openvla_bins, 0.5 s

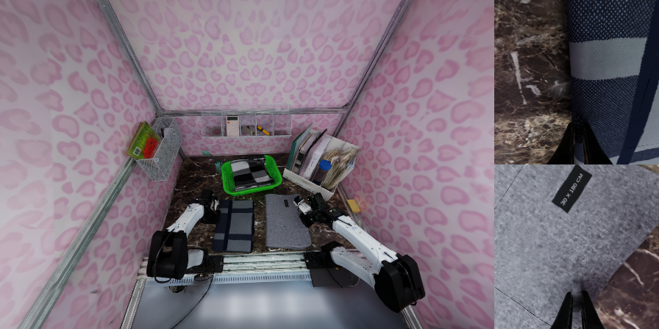R 303 290 838, -19 35 92, 83 -44 34, 9. L -175 320 862, 19 58 79, 98 -8 -18, 9. Camera 898, -2 -64 -77

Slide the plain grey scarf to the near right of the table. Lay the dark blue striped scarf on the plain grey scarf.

177 127 128 127 128 130 0 177 125 128 130 132 124 0
